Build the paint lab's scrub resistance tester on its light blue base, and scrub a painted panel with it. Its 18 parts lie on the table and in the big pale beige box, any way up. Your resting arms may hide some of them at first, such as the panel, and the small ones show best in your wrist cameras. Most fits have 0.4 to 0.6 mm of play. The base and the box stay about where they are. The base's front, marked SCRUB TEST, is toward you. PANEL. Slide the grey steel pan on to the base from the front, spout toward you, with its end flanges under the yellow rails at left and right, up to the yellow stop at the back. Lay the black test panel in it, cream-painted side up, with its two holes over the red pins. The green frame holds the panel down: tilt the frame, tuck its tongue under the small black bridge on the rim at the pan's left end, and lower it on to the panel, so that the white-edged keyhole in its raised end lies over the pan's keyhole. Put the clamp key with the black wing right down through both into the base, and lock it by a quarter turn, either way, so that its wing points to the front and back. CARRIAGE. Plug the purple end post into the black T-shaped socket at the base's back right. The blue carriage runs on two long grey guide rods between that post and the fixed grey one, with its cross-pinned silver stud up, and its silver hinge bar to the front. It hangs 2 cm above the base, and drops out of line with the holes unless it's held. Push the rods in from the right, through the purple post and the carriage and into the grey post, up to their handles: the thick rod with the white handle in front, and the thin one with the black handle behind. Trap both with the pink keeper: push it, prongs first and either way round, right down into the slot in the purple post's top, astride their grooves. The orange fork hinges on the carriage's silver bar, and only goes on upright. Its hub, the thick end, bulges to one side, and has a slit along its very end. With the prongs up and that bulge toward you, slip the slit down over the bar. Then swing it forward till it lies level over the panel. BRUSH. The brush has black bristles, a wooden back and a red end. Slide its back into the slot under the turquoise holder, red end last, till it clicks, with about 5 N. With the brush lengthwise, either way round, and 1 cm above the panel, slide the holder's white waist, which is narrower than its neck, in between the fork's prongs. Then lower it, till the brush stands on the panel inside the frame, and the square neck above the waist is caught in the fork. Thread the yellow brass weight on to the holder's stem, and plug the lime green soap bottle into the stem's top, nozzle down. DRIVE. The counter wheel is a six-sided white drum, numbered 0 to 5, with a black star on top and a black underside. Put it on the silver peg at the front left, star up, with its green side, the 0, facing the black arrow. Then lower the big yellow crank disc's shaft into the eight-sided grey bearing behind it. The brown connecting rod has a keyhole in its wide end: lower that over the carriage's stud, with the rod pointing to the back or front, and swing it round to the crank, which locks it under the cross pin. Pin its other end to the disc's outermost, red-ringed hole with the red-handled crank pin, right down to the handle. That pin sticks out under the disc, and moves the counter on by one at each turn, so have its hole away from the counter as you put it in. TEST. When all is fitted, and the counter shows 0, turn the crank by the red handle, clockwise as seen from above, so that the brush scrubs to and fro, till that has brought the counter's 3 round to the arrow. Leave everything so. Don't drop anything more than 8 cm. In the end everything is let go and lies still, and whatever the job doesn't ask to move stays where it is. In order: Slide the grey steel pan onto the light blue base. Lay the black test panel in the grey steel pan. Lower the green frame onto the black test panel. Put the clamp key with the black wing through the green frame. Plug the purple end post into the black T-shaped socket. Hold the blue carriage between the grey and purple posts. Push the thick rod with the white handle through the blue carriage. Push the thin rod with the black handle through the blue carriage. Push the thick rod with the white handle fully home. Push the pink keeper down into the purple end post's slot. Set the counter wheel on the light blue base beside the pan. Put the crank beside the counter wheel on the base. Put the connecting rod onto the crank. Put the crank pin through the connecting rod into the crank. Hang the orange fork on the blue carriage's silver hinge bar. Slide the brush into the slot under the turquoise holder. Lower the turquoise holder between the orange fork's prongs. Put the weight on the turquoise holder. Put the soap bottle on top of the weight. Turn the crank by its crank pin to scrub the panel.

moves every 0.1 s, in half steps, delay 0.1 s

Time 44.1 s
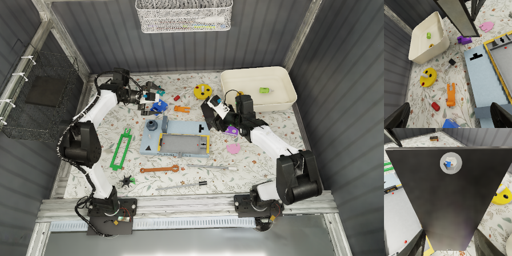C560 R508698382426544552555493583059 L458688393588546512485551415092

R388392510584440539490
R385398505584436539490
R384416508578438536490
R384424516574440533490
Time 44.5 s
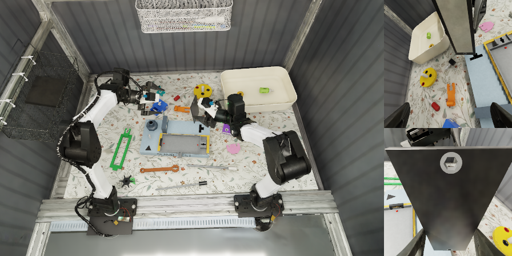C560 R492695385410520538534478591059 L458688393588546512485551415092

R399422520569450531490
R416426517560458527490
R443430508548470522490
R457436505539478518490
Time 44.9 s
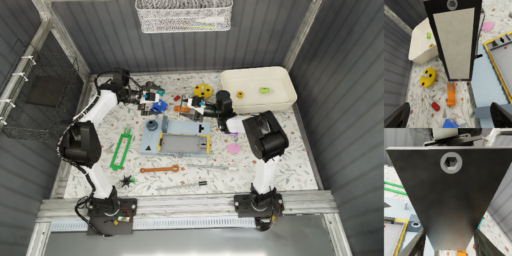C560 R477694390402505520517462591059 L458688393588546512485551415092

R473444496530486514490
R481452494524490512490
R487456493519492510490
R488458495518494508490
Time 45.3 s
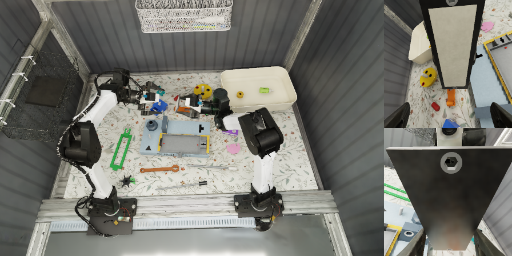C560 R474692390401500515513456589059 L458688393588546512485551415092

R489462497515494508490
R489462497515494508490
R490466498513496507490
R495478498509498504490
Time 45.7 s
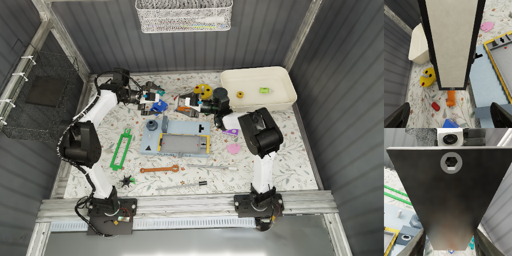C560 R474689390401497513512452587059 L458688393588546512485551415092

R497490499
hold
hold
hold
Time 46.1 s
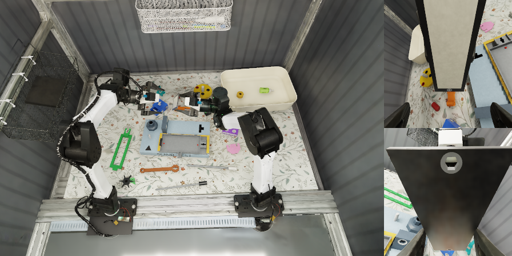C560 R473687390401495511512449585059 L458688393588546512485551415092

hold
L520508503
L534516504501502497500
L540520508
L540526508
L532526513
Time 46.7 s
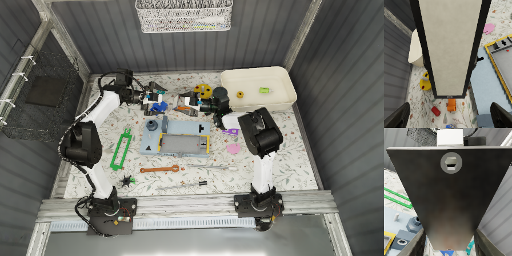C560 R473687390401495511512449585059 L463688392589545511484552416092

L525528514
L521532514
L520534512
L520536512
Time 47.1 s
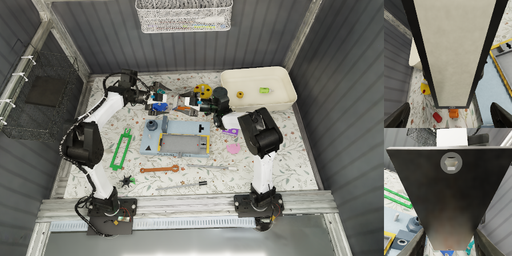C560 R473687390401495511512449585059 L466689393589545512485553416092

L515532510
L514532509
L514532509
L511530508
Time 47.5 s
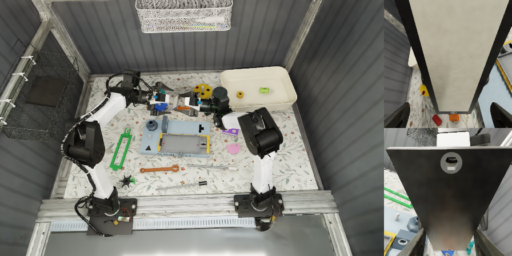C560 R473687390401496511512450586059 L468690394589545512485553416092

L508528507
L506528506
L503526505
L503526505
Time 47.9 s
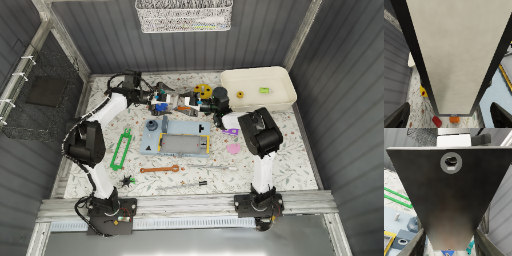C560 R473687390401496511512450586059 L469691394589545512485552416092

L504524503
L504514503
L503504501500500500460
L501498502502500499460
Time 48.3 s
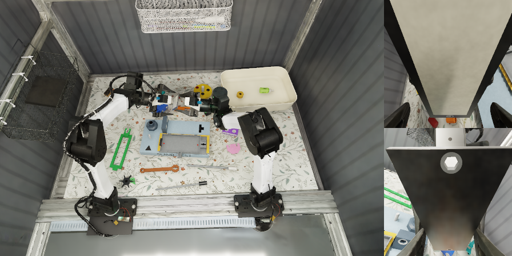C560 R473687390401496511512450586059 L469694395588546512485551415083

L498498501500500500460
L500498500500500500460
L500498500500500500460
L500498500500500500460
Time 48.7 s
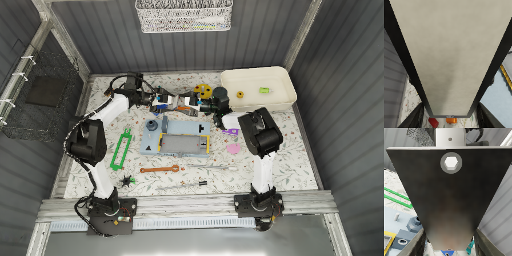C560 R473687390401496512512450586059 L469694395588546512485551415059

hold
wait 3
R500500500500500500528
R500500500500500500528
R499498498500500500525
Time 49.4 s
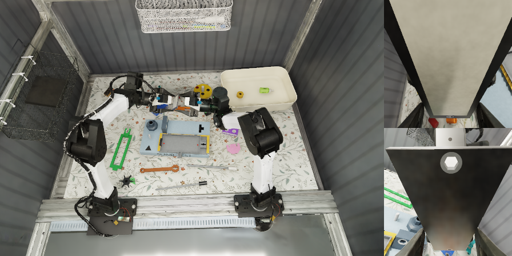C560 R473687390401496512512450586073 L469694395588546512485551415059

hold
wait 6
R512500498
R523502497
R561514499492504498500
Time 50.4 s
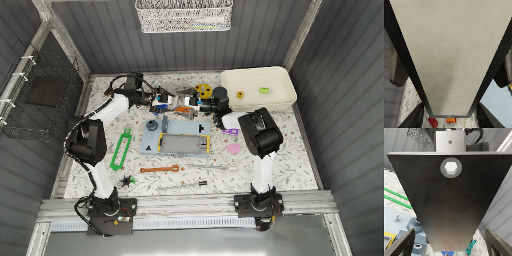C560 R473686389401495511512449585086 L469694395588546512485550415059

R594530498486508494500
R615550500462530484500
R610562498443548474500
R600572488427560464500 L498504476494496506490
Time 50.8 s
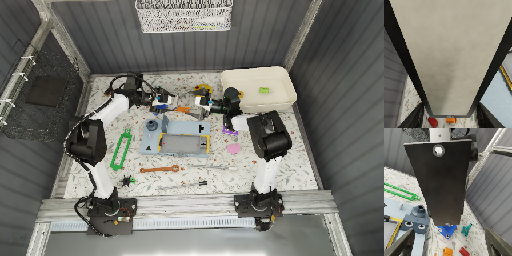C560 R487688390402500521519457588086 L469694395588546512485550415059

R598586488418568457500 L499508451485494515490
R603598488416572457500 L491528403467484536490
R608606486416572457500 L482536369455476551490
R610602480418572457500 L470542359451470565490
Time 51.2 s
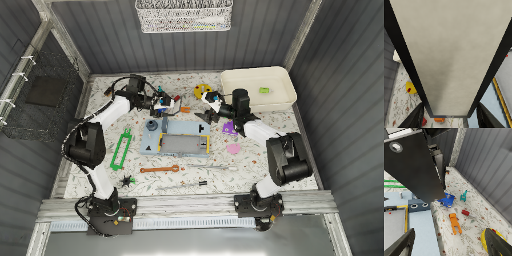C560 R499690388414524546541479588086 L470697387583555509483541410059

R611592475422570460500 L459552368450468572490
R609572476425570461500 L450560389453466577490
R608552477430570462500 L440566400456466580490
R605542476433570463500 L438556418465468580490
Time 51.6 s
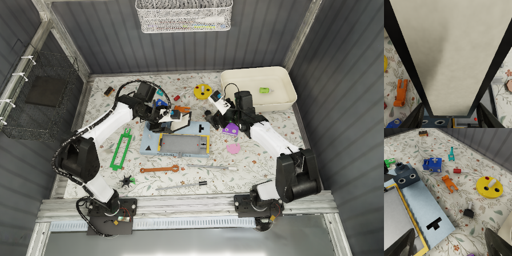C560 R514698385439555557566497575086 L470702368561579502484515402059

R606542469433570463500 L440536434478472578490
R596536476439564467500 L450524457487480577490
R586528486443558469500 L454528470490484578490
R570532495453548475500 L458536484493488581490
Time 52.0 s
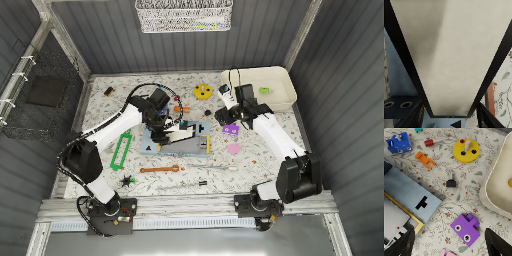C560 R528697384469578554588502547086 L467707358526596497491499400059

R556530499459540479500 L455534492498490581490
R544530497469528485500 L465530512505494572490
R533524503478520489500 L477526528512498564490
R523524501485512492500 L486536533511500551490
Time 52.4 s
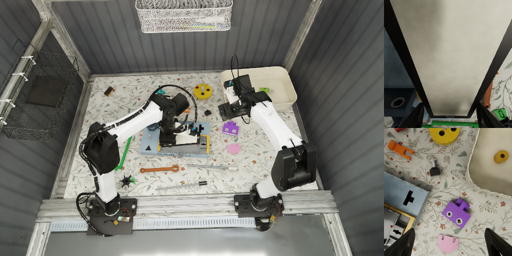C560 R533698384483587547594500533086 L468713360494600497493497400059

R516522500488508495500 L490546528508502541490
R513520502491504496500 L482542512503502530490
R511518503494504497500 L475532500501500522490
R509516504495504498500 L473518496500500516490
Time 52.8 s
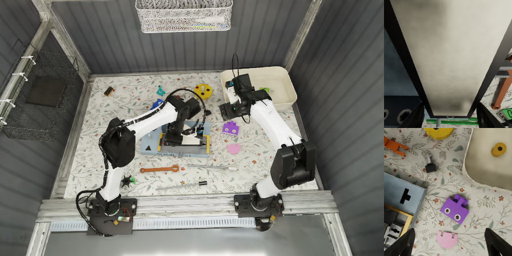C560 R534698384485588545595500532086 L470720363482598500492498400059

R507516505495502498500 L474514494499500514490
R507514505 L476514493498500513490
R504510503 L477514492498500513490
L477514492498500513490
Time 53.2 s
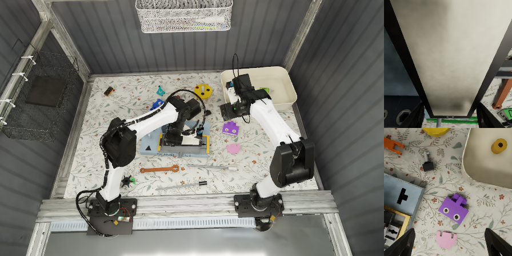C560 R535700384486589543595500530086 L469720363480598500493499400059

L477512492499502512490
L477512492497502511490
L480512492498502510490
L484506495499502507490
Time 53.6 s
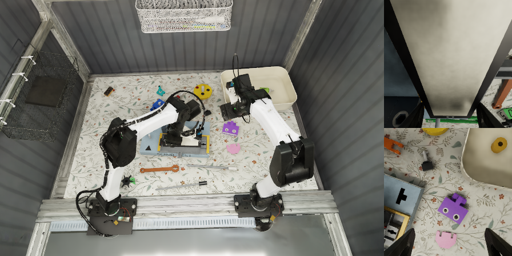C560 R535701384486589543595500530086 L468722362478598500493498400059

L487504498499500507490
L493500499
L497498499
hold
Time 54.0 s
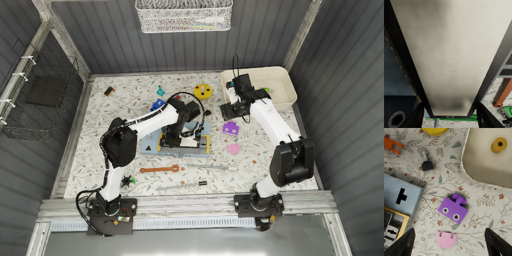C560 R535701384486589543595500530086 L467722362476597500492498400059

hold
hold
hold
hold
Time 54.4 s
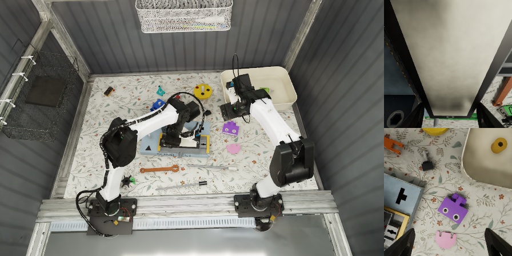C560 R535701384486589543595500530086 L466722362475597499492497400059

hold
L504498503
L504498503
hold
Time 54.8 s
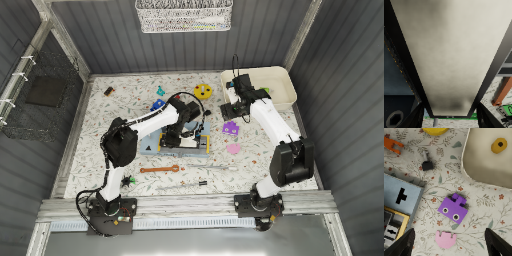C560 R535701384486589543595500530086 L466722362475597499493497400059

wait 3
L501506502
L503510501
L501516502
L503520501
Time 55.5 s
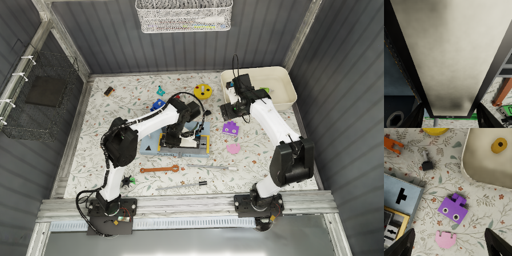C560 R535701384486589543595500530086 L466722362474597499493497400059

L504524503
L500526500
L499522498
L497518499
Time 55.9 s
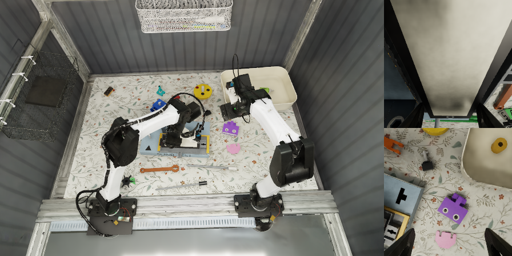C560 R535701384486589543595500530086 L467724362475597500493498400059

L499514498
L499512498
L496512497
L496512497
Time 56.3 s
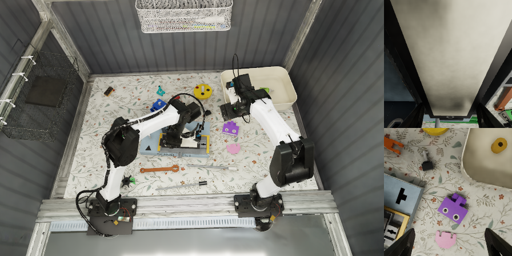C560 R535701384486589543595500530086 L467725362475597500493498400059

L496510497
L500506500
hold
hold
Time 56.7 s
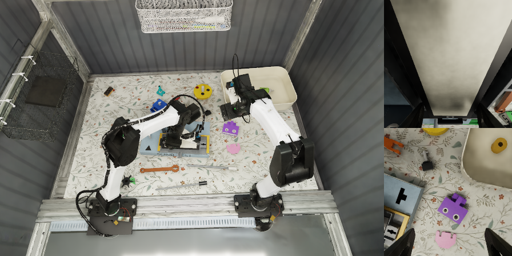C560 R535701384486589543595500530086 L467726362475597499493498400059

hold
hold
L499506498
L497512499
L497512499
